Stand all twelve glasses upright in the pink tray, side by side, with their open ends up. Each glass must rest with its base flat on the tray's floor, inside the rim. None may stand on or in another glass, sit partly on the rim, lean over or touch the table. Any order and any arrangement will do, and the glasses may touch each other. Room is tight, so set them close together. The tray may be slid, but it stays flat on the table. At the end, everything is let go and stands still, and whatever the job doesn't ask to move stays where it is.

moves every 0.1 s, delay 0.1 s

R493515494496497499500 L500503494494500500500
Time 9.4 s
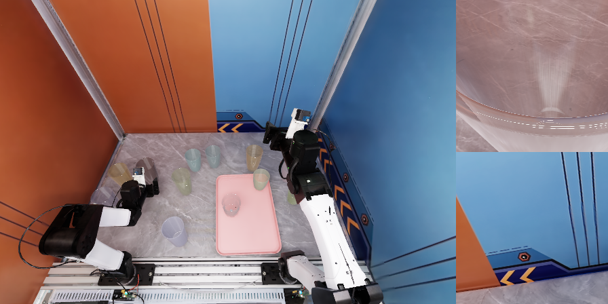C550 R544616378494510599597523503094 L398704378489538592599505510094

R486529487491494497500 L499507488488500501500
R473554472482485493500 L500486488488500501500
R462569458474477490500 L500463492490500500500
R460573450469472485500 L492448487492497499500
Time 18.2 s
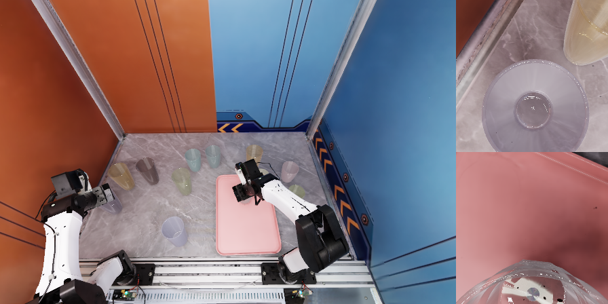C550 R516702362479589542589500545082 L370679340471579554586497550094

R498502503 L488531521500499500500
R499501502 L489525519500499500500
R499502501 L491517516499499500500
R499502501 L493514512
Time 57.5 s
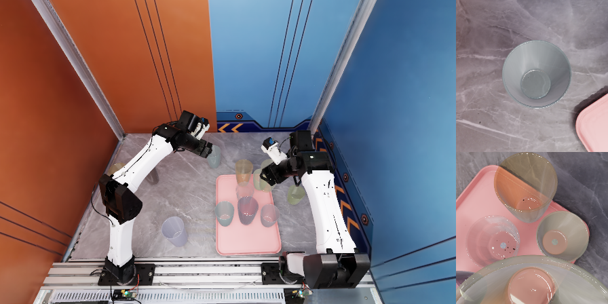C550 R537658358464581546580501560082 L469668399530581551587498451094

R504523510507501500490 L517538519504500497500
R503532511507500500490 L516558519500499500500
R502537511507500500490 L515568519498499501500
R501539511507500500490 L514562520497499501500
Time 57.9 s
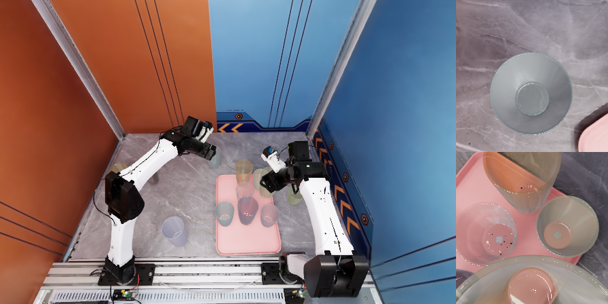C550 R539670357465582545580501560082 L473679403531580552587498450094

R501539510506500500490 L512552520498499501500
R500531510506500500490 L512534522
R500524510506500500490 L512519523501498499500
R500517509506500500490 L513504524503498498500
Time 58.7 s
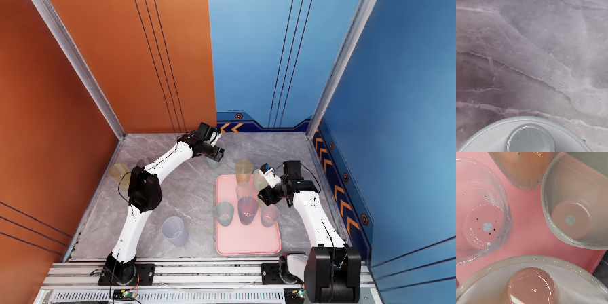C550 R539692356465582545580502560082 L480696414531580551587499450094

R500498505 L498508499
R500498505 L498508499
R500498505 L499507500
R500499504 L499507499
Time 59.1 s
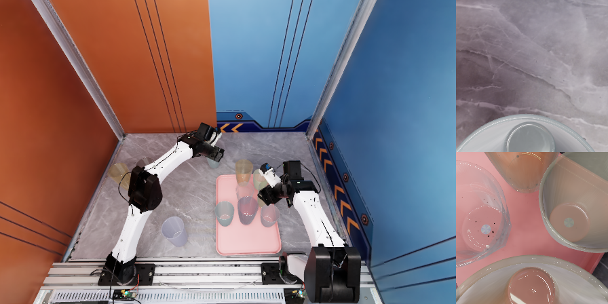C550 R539691357465582545580502560082 L480696414531580551587498450094

R500499503 L499505500
L499503500
hold
hold
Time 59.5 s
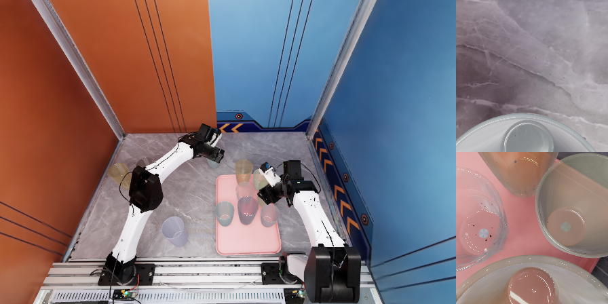C550 R539691357465581547580501560082 L480698414530581550587498451094

hold
R500502497498500500514 L499500500500500500469
R500504495497500500512 L499499500500500500469
R501497489494501499510 L498503496498501501484
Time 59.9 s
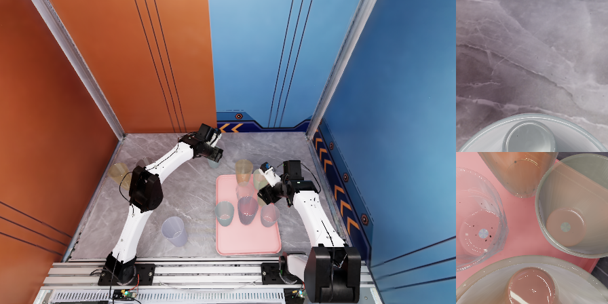C550 R539691357465581547580501560088 L480698414530581550587498451079

R503490484490503499500 L495506493496501502485
R511469480490514498500 L498492494497502501485
R520450479493524496500 L500478495498503501485
R531452470494537495500 L515461476500515499490
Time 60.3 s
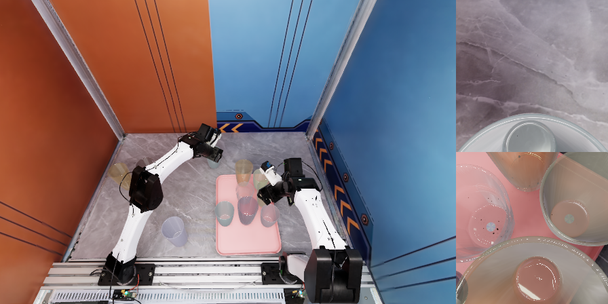C550 R540686355467583545583503556093 L480697413529582549587498451079

R538464460493546495500 L530447458504526497490
R544484461491549496500 L537454434503534498490
R548495469491549497500 L541453421503537496490
R556502483491546498500 L534457431504529495490
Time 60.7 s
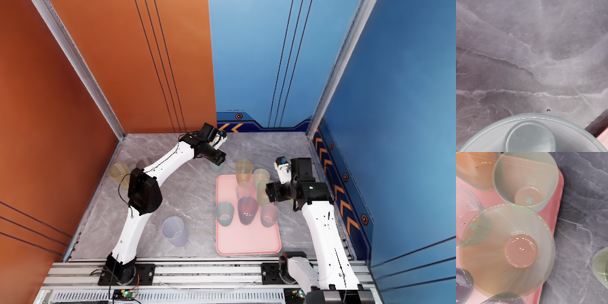C550 R548673348486584553598502522093 L487692402536584540576498435079

R562505493492543498500 L525466446504520495490
R557505498493532498500 L514475471504512496490
R545505500494521497500 L505481489504506496490
R527501499497511497500 L501480500504503495490
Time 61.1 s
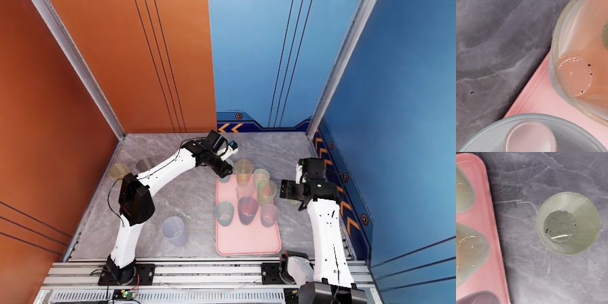C550 R565676346506588547599503483093 L496687384544584531561497421079

R514497499499505497500 L499480501504502495490
R508494499500502497500 L500479501504502495490
R506494499500502497500 L500479501504502495490
R506494499500502497500 L499479501504502496490
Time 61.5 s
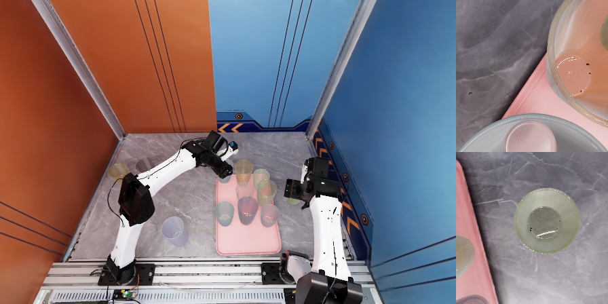C550 R569677346508589545597503477093 L496687384545584531560497420079

R505494499500502497500 L499482501503502496490
R505495499500502497500 L500489501502501498490
R504498498499501497500 L501498500
R502500497 L501505499
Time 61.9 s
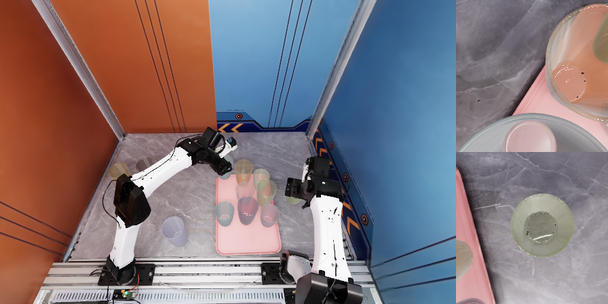C550 R570675346510588546597501477093 L496681385549581534559498419079

R501501497 L501505499
L501505499
L501505499
L501505499
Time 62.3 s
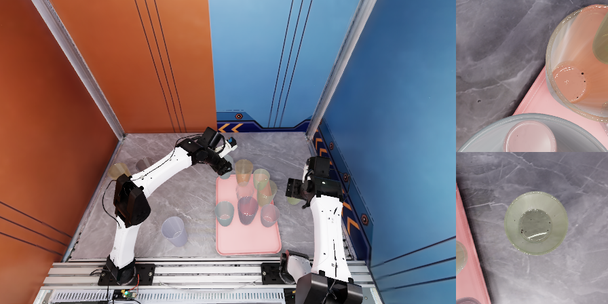C550 R571676345512588545597499476093 L496681385549581534559498419079

L501505499
L501505499
L500505500
L500505500
R502504509503500500500 L502506503501500499490
R505507516506500499500 L504507505502500498490
R507523521507500499500 L503518504502500498490
R508541522506500499500 L502527502
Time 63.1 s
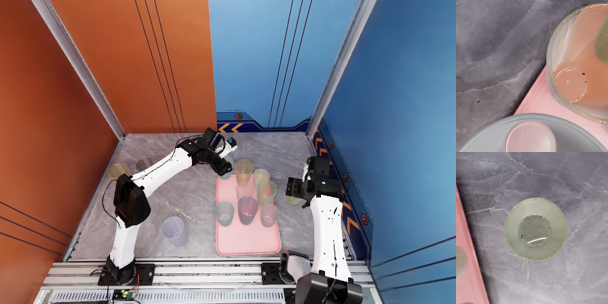C550 R571676347512587548597499476093 L496683385549581534559498419079

R508553521504500500500 L501531500
R508553524504500500500 L502525501502500498490
R508549526504500500500 L503514502503500497490
R507546526503500500500 L503508503503500497490
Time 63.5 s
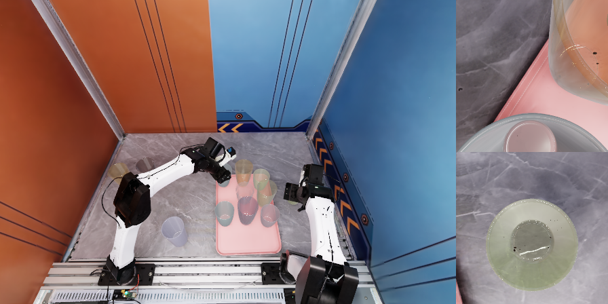C550 R573693351513588546597499475093 L494696383546583531559497419079

R507537525502500500500 L502504502502500498490
R506530524501500501500
R505519522
R504514518501499501500
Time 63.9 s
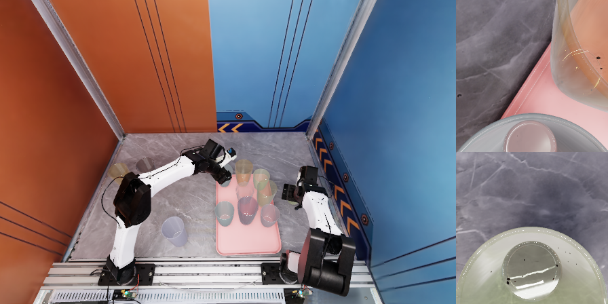C550 R575705357512589544597499475093 L495697384548582532559497419079

R503507513
R502502510
R501498507 L498501499
R501498506 L498501498
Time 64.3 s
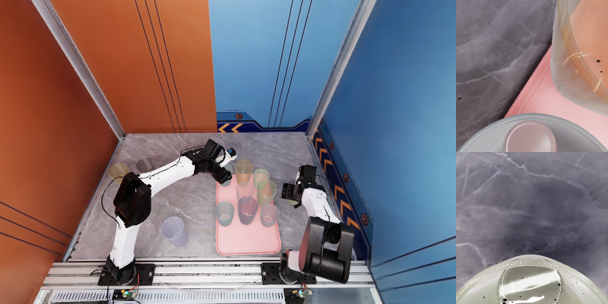C550 R575708359512589543597499476093 L495697384549581533559498419079

R501499505 L498501498
R501499504 L498501498
R501500504 L498501498
R499500503 L498501498
